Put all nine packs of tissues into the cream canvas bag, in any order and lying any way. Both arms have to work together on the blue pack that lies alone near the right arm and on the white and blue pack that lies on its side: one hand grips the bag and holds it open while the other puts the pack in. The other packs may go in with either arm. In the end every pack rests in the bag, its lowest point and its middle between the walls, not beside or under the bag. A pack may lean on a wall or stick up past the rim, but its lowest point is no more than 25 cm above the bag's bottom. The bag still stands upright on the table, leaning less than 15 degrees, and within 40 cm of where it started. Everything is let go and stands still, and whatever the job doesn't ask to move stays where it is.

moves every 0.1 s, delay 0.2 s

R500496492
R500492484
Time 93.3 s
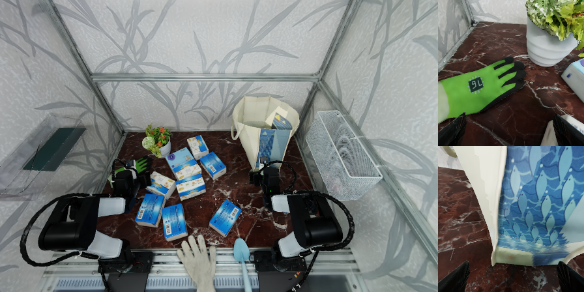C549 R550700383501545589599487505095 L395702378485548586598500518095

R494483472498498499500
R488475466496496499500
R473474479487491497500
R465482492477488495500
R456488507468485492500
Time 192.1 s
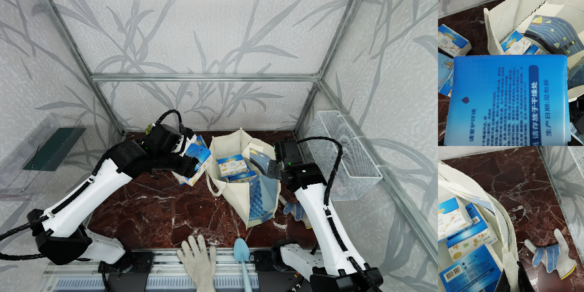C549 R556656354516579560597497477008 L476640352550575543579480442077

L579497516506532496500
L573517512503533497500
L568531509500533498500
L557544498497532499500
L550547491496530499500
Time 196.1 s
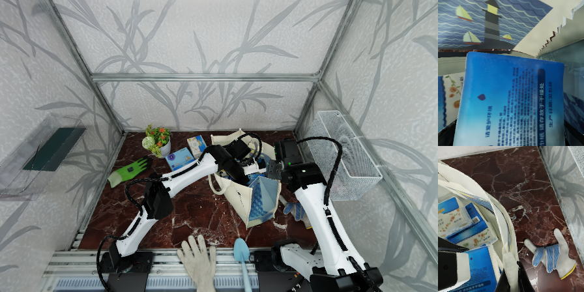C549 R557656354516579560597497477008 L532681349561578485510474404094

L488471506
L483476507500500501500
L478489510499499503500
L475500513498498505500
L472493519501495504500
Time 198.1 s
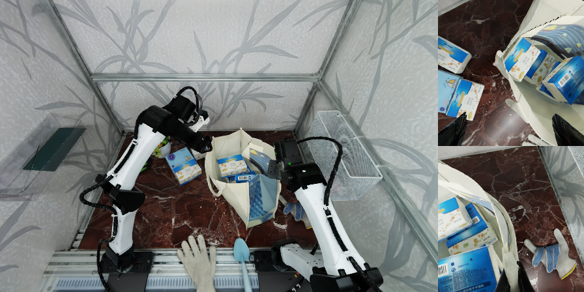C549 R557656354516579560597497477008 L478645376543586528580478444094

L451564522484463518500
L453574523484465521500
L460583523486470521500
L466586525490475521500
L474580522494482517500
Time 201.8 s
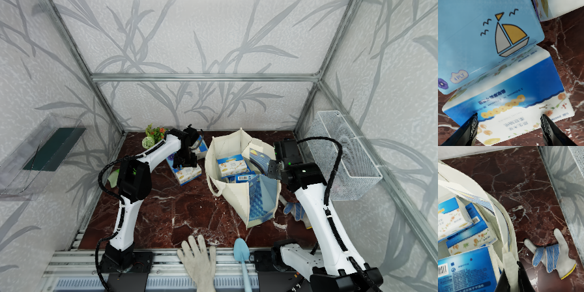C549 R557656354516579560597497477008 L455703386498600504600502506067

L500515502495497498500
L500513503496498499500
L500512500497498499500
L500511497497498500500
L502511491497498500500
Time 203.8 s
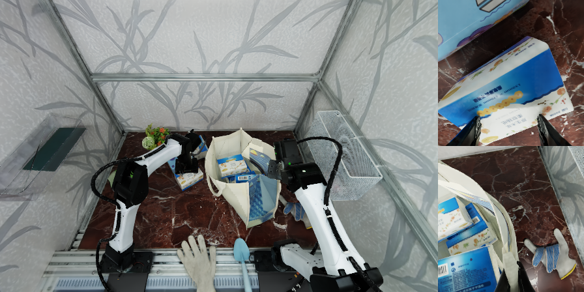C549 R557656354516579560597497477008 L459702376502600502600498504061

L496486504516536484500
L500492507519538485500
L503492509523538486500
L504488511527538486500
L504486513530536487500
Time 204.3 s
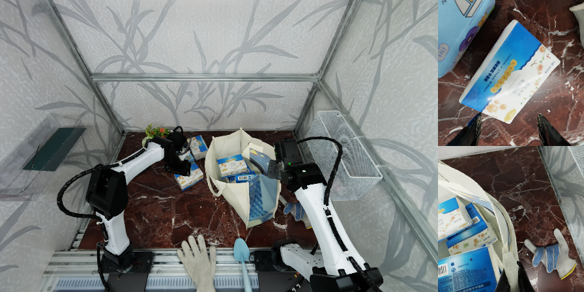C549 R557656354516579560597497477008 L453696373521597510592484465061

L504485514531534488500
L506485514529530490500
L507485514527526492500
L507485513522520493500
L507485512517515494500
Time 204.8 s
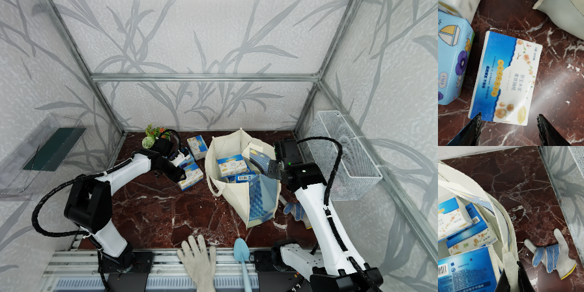C549 R557656354516579560597497477008 L451696373539588526569491428061

L507486511512510495500
L506488509509507496500
L505489506506505496500
L504490504505504496500
L504490504504503496500
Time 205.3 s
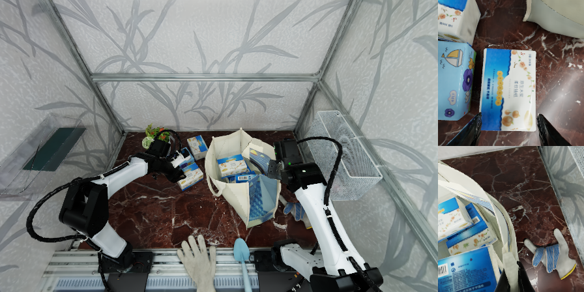C549 R557656354516579560597497477008 L452695374543585531561498420061

L503492504503502497500
L502495503502501498500
L502498501
L501498501
hold
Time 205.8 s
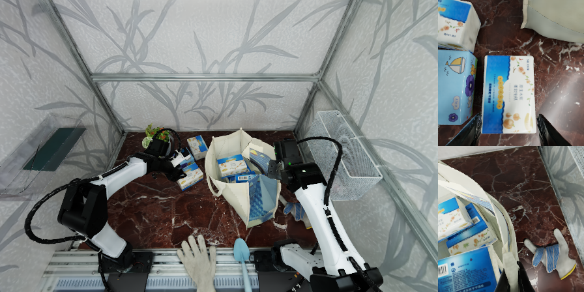C549 R557656354516579560597497477008 L453693375547582533558499419061

hold
hold
L500500500500500500534
L500499500500500500534
L501505502500500500519
L503510503
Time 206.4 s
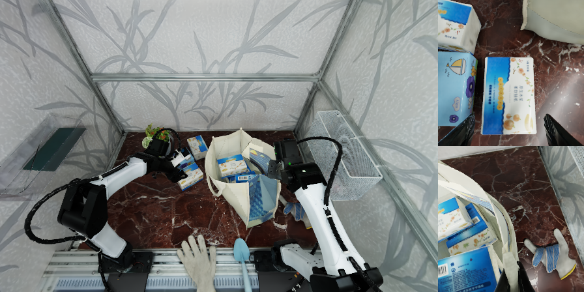C549 R557656354516579560597497477008 L453692375547582533558499419085

L506522507
L509534508
L510542508
L510544507497500501500
L510538506
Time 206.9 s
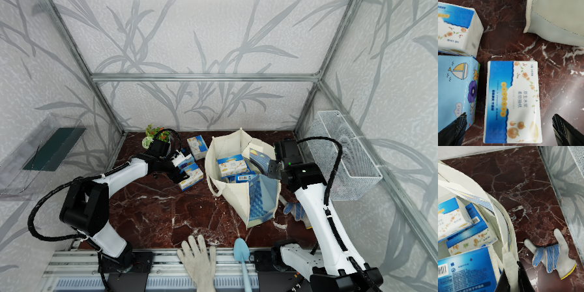C549 R557656354516579560597497477008 L454695378548580535558501419094

L510533506
L507526504
L506525503
L505524502
L504525501498499502500
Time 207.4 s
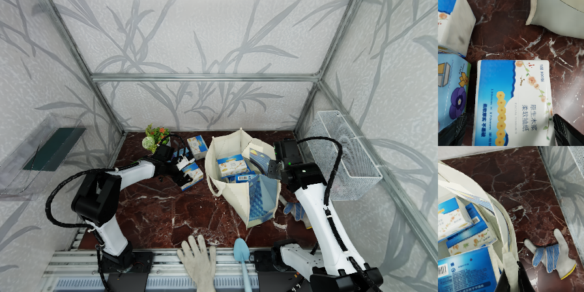C549 R557656354516579560597497477008 L456705380549580534557500418094

L504526499497499502500
L502524498497499503500
L502524499497499503500
L502524499497499503500
L502525498496499502500
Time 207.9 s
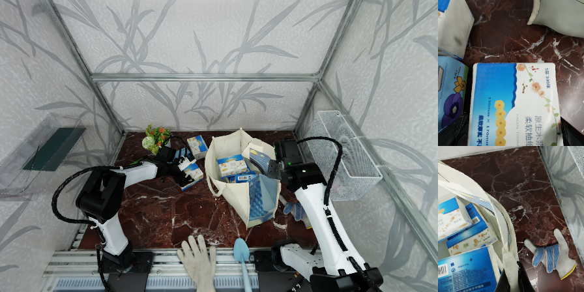C549 R557656354516579560597497477008 L458708381549580535557501418094

L501522498496499502500
L501519497497499502500
L500517496497499502500
L500517496497499502500
L500516496496499502500
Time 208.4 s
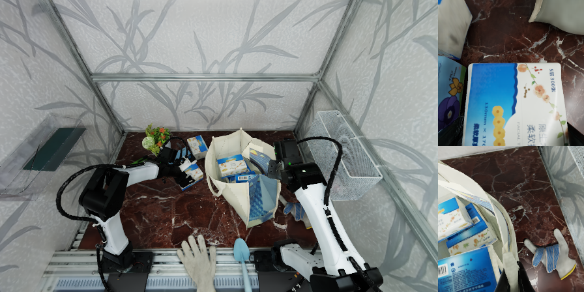C549 R557656354516579560597497477008 L458711382549580535557501418094

L500516496496499503500
L500514496496499503500
L500509497498499502500
L500504499
hold
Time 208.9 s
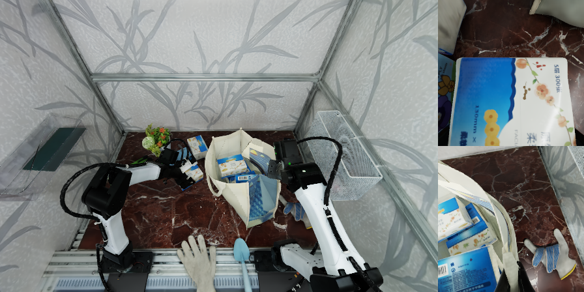C549 R557656354516579560597497477008 L458714381548581533557500418094

hold
hold
hold
L500500499500500500494
L500500499500500500494
L500499500500500500489
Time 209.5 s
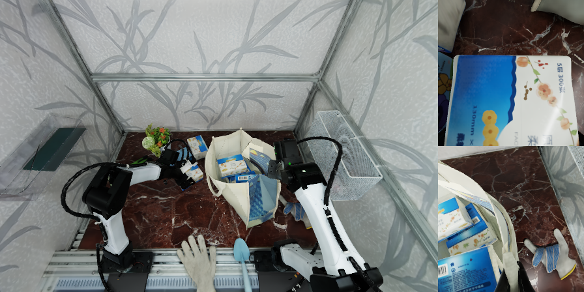C549 R557656354516579560597497477008 L458715381547582533558500419093

L500498501500500500489
L500498501500500500489
L500498501500500500489
L500494500500500500489
L499490500500500500489
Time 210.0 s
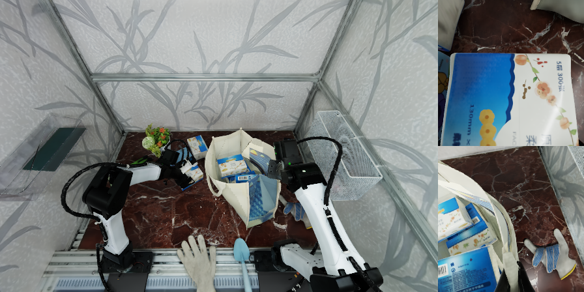C549 R557656354516579560597497477008 L458715381547582533558499419078

L496473498500500500494
L493455495500500500494
L493429495501498499494
L496408499503495497504
L500397503504490495500
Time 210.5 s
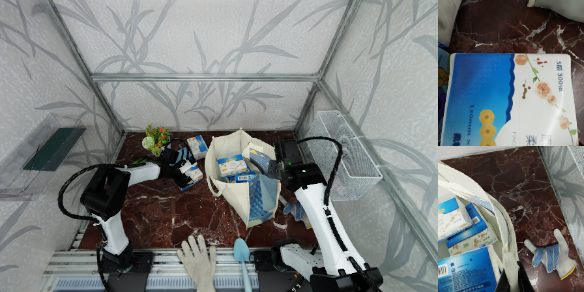C549 R557656354516579560597497477008 L457711379546584530558498419077

L502399501502486495500
L504407496500484494500
L506411493499482494500
L510412491500481492500
L513409491502481490500
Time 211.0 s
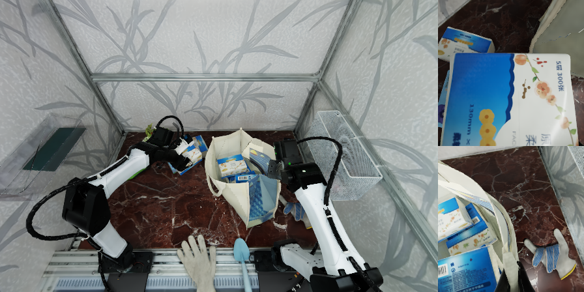C549 R557656354516579560597497477008 L460672383546578542569498428077

L523412489504485490500
L531417487505488491500
L547436484505496495500
L558460483504502499500
L565487483504507505500
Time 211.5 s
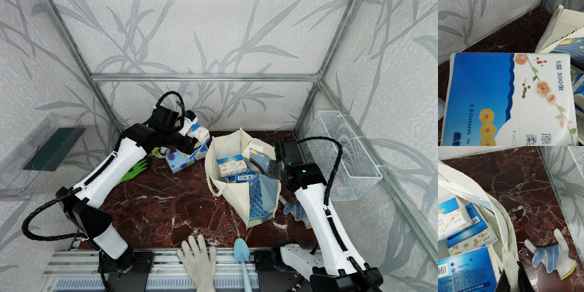C549 R557656354516579560597497477008 L472640380549569554577495437077

L568499484505510508500
L564512488506510510500
L560520493507510511500
L544536501506508514500
L533546509504506516500
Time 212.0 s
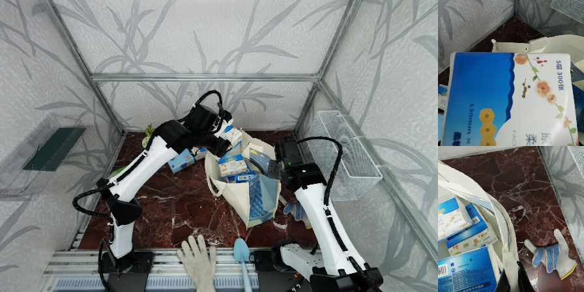C549 R557656354516579560597497477008 L504638372553569549567501426077

L518551516502504515500
L510548521502503513500
L503542522501502509500
L501536525501502506500
L500532529501501502500
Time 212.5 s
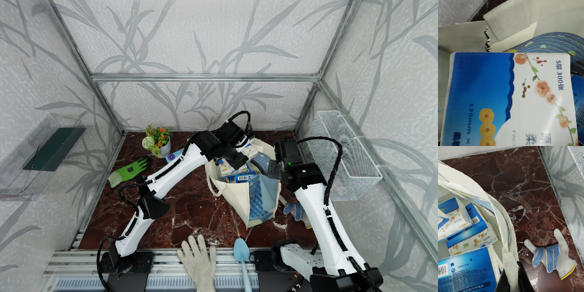C549 R557656354516579560597497477008 L519661374544579543558511419077

L500531532501500500500
L502529527
L506525523502501497500
L508518516503501496500
L510511513504501495500
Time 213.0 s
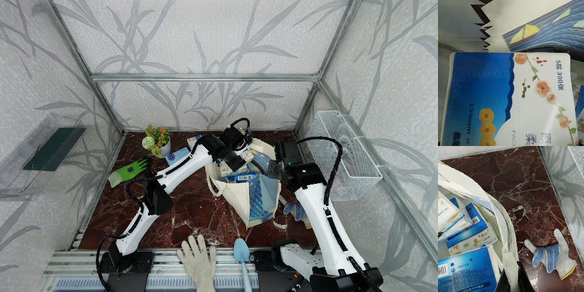C549 R557656354516579560597497477008 L517677381537584540558513419077

L508504511504501495500
L505499509504501496500
L500496507503501498500
L499494506502500498500
L498493505
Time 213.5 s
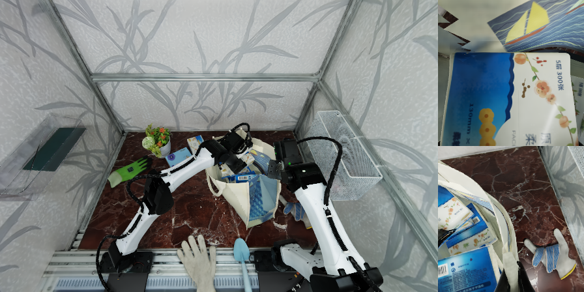C549 R557656354516579559597497477008 L520684383540583540557512419077

L498493505
L498493505
L497493505
L497493505
L497493504
L498492504
L498493503
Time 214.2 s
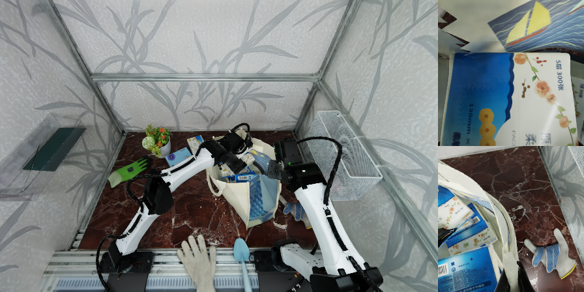C549 R557656354517579559597497477008 L520685384541582540557511419077

L498493503
L498493502
L499494502
L499495501
L500496500
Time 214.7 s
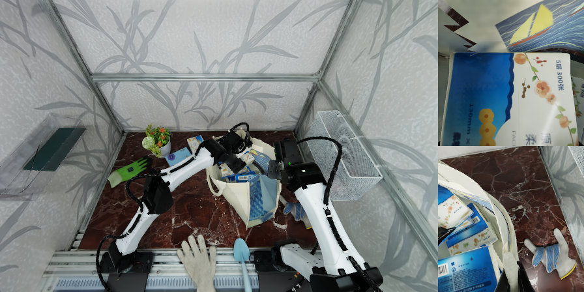C549 R557656354517579559597497477008 L520684384541582540557511418077

L500496500
L500497500
L500497500
L500498500
L501498499
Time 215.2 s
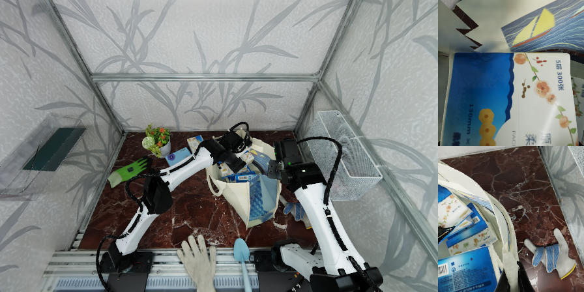C549 R557656354517579559597497477008 L520684385541582541557512419077

hold
hold
hold
L501499499500501500519
L501499499500501500519
L501499499500501500512
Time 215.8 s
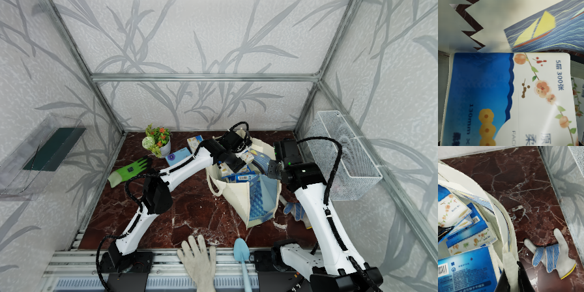C549 R557656354517579559597497477008 L519683385541582541557512419080

L501499499
L500495498
L499490497
L496478494
L492469490
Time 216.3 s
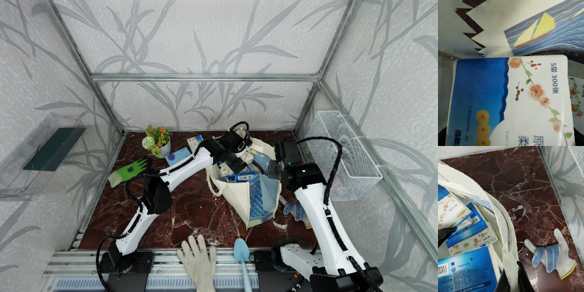C549 R557656354517579559597497477008 L520683385541581542557513419094

L491460483500502501500
L490457477500503502500
L487453470500504501500
L484451466501504501500
L469451474498500497500
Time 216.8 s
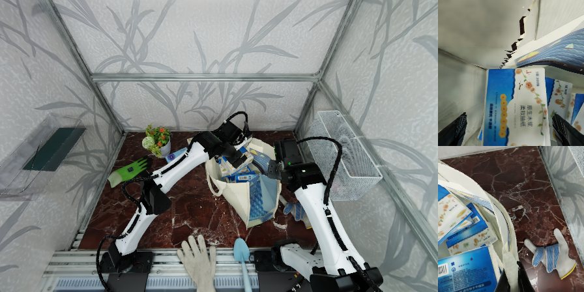C549 R557656354516579559597497477008 L518665383545577545557514419094

L456448487496495493500
L440463505490488491500
L428481521485482490500
L424510529480481494500
L428529530477483497500
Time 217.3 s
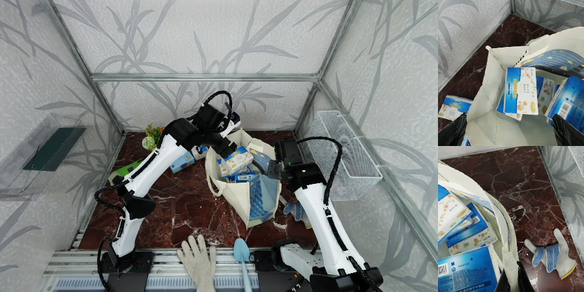C549 R557656354516579559597497477008 L498636380551569552566508425094

L437547527478491504500
L442559525480497510500
L451576522481508517500
L457591521481517522500
L463605521481525523500
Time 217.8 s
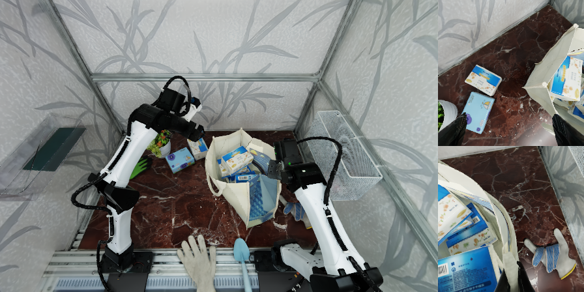C549 R557656354516579559597497477008 L469640393541576551579499438094

L464607518481530522500
L466599514483534518500
L468595511484536515500
L475582506487533509500
L480570501488530506500
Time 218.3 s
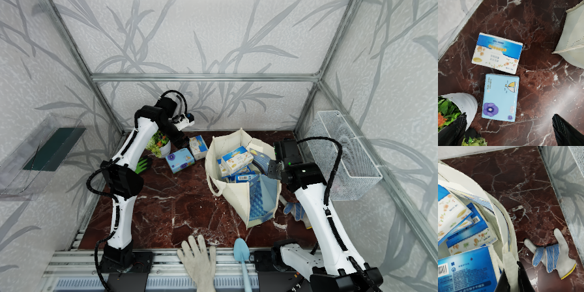C549 R556656354516579559597497477008 L451670404529591529560506421094

L488553496489523502500
L495545494490518501500
L500536491490511500500
L503529489490507499500
L504527488490504499500
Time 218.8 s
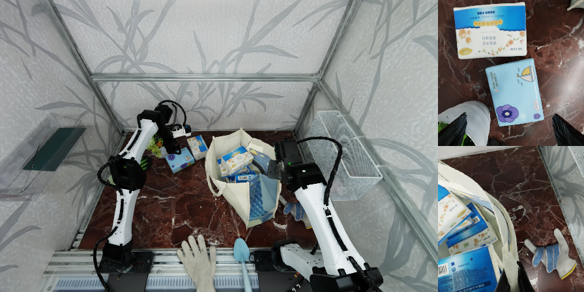C549 R556656354516579559597497477008 L443686409527595518536507407094

L504527489489503498500
L503527489489502499500
L503527489489501498500
L502524490490501499500
L502517492493500499500
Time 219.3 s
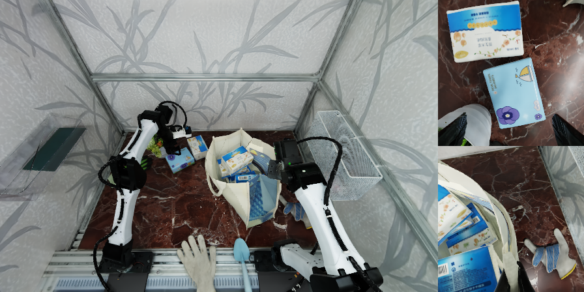C549 R556656354516579559597497477008 L443689408528595514531505405094

L500509494496500500500
L500503497
hold
L500497501
L500497501
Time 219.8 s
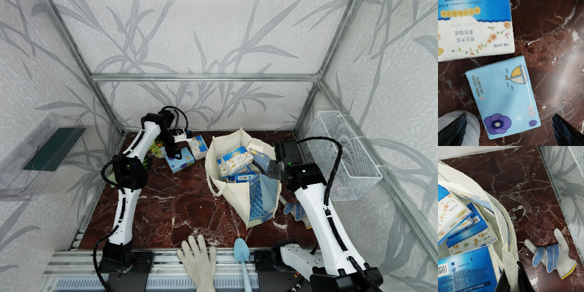C549 R556656354516579559597497477008 L444694406529595508531498405094

L500497501
L500497501
L500497501
L500497501
L500497501
L500498501
L500498501
L500502501500500501494
L500507500500500502494
L499519500499500505489
L499530499498500508489
L499532500498500510489
L500532502499500510489
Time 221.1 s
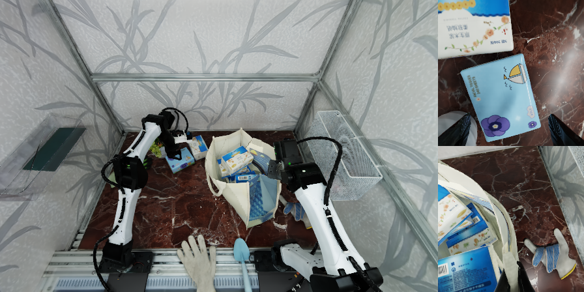C549 R556656354516579559597497477008 L443697405527596505531497405083

L501531502499500509489
L501535501497500509489
L499533500497499508492
L499529500497499507500
L500522500498500505500
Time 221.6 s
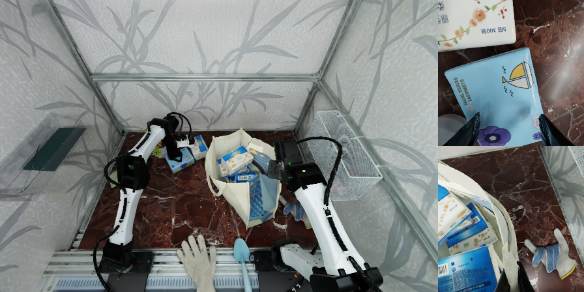C549 R556656354516579559597497477008 L443705405518598504531498405062

L500518500499500504500
L502517497499500504500
L503516494498500503500
L506512486498500503500
L509510479
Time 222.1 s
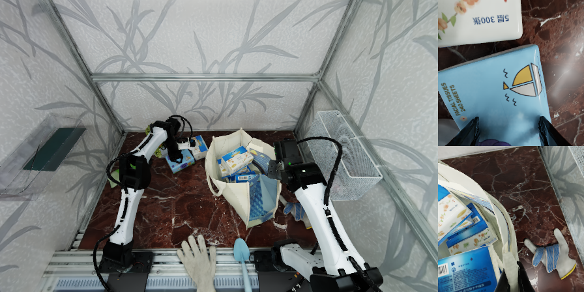C549 R556656354516579559597497477008 L442709406515599504531499405061

L513509470498500502500
L516510464497500502500
L516511462497500502500
L516511463497500502500
L515510463497500502500
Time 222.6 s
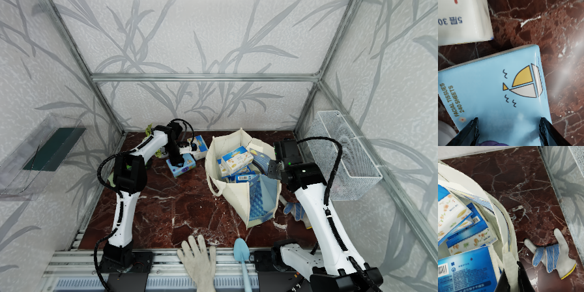C549 R556656354516579559597497477008 L446708397515599505531501405061

L514510463497500502500
L513510462497499503500
L513510462497499503500
L511510466497499503500
L509510470497499502500
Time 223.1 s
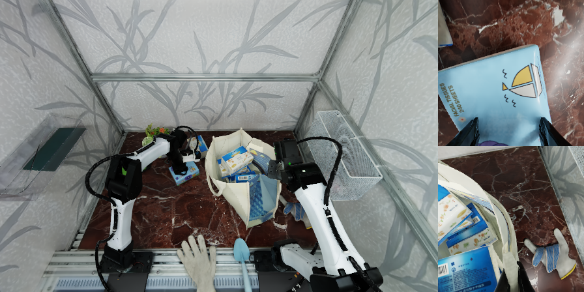C549 R556656354516579559597497477008 L452708384515599506531501405061

L505509477497499502500
L502509481497499503500
L501505485497499503500
L500500486496500503500
L500486489497500503500
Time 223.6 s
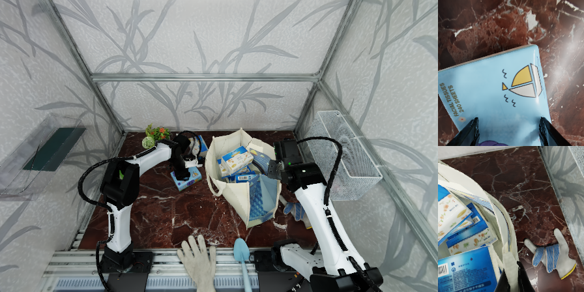C549 R556656354516579559597497477008 L454709379515599506532501405061

L500473490497499503500
L503460503502489504500
L505452518507479504500
L506460527511470504500
L505472530511465504500
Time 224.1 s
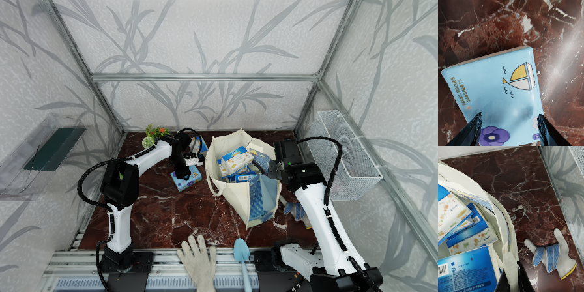C549 R556656354516579559597497477008 L455702379513599506536501407061

L503490530510462504500
L503500532510461503500
L504507535511460502500
L505506538514460500500
L507503541517460497500
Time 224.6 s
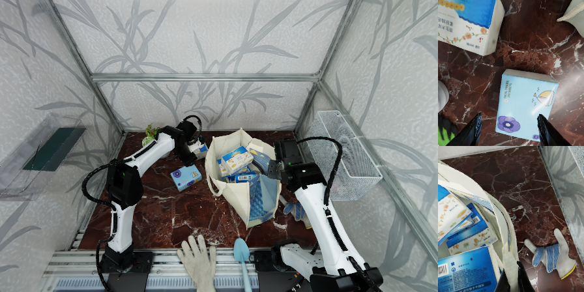C549 R556656354516579559597497477008 L459691391506597525569514429061

L508501542519460495500
L508501543521461493500
L509502543521461492500
L508503542522462491500
L509502542523462490500
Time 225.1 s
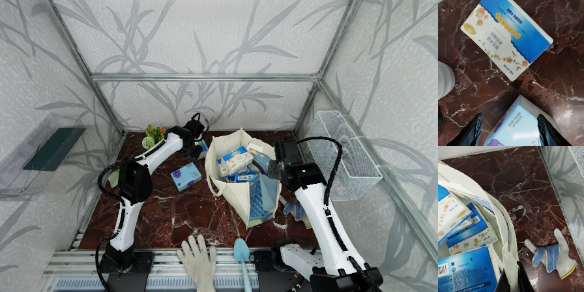C549 R556656354516579559597497477008 L461692403495591540594519470061

L508502539523464489500
L507500537524466488500
L506500532522470489500
L505499529520474490500
L504498524516480492500
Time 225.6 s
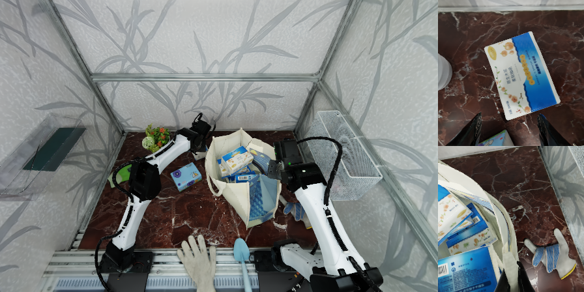C549 R556656354516579559597497477008 L464694415486582556599508513061

L503498518513485495500
L501499512509490498500
L502500509507494500500
L502501507506496501500
L502502506505497501500
